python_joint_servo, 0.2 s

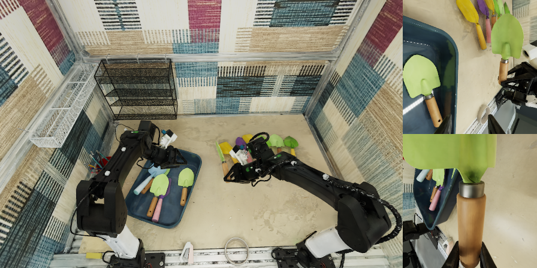R joints 30 86 59 -32 -34 27, 267 -47 131, 9 69 -72, 23 -72 -66, 23. L joints -7 95 79 -62 47 -1, 318 144 176, 4 -74 -68, -20 -67 72, 43. Camera -116 64 876, 64 -1 -77, -3 -100 -1
right.servo_j([0.520, 1.499, 1.026, -0.556, -0.585, 0.477])
right.gripper.move(0.023)
left.servo_j([-0.126, 1.659, 1.373, -1.087, 0.812, -0.015])
left.gripper.move(0.043)

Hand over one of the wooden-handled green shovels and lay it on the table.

right.servo_j([0.610, 1.430, 1.037, -0.762, -0.318, 0.432])
right.gripper.move(0.000)
left.servo_j([-0.115, 1.593, 1.322, -1.215, 0.613, 0.046])
left.gripper.move(0.044)
